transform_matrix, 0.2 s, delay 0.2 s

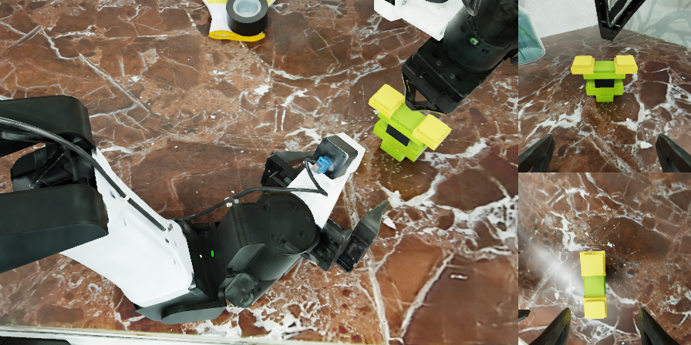R 311 -173 133, 18 17 -97, 75 -66 2, 66. L 214 -83 68, 73 -60 -32, -64 -77 0, 91. Camera -116 -4 711, 47 3 -88, 5 -100 0
right matrix: 0.638 0.749 0.178 0.311 0.729 -0.663 0.171 -0.173 0.246 0.021 -0.969 0.133; gripper: 0.066
left matrix: 0.243 -0.638 0.731 0.214 -0.203 -0.770 -0.605 -0.083 0.948 -0.001 -0.317 0.068; gripper: 0.091

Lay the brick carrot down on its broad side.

right matrix: 0.755 0.626 0.194 0.295 0.611 -0.779 0.138 -0.233 0.237 0.014 -0.971 0.136; gripper: 0.067
left matrix: 0.242 -0.639 0.730 0.221 -0.201 -0.769 -0.607 -0.089 0.949 0.000 -0.315 0.066
